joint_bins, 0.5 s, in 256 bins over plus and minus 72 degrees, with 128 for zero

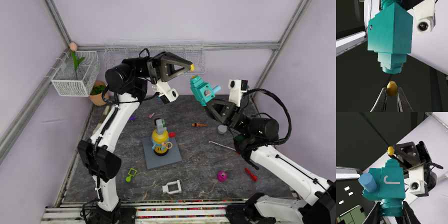R joints 30 70 55 64 -42 79, 218 -54 521, 10 82 56, 78 29 -56, 33. L joints -25 108 121 62 73 91, 267 9 611, -33 -91 27, 88 -40 -26, 13. Camera -110 67 878, 63 -2 -77, -2 -100 0

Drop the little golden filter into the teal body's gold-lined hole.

128 128 128 128 128 128 0 127 119 110 130 123 138 0
